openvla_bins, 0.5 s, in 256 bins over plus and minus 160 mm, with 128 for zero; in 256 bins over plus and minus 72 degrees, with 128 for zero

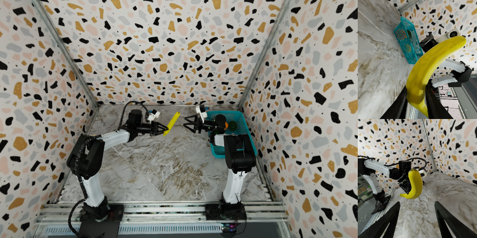R 40 15 855, -98 -17 5, 12 -47 87, 67. L -73 61 868, 97 8 22, 23 -34 -91, 31. Camera 899, 1 -63 -78

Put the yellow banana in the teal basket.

124 128 129 128 128 128 186 128 127 127 128 128 128 0
